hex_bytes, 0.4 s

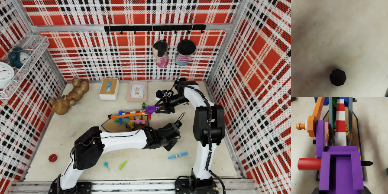R 62 709 505, -82 56 -5, -7 0 100, 40. L 131 792 365, 44 79 42, 66 3 -75, 42. Camera 879, 0 77 64, 100 1 0

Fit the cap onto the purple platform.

800800800800800800FFF7FF8027EC80781B7F78D1
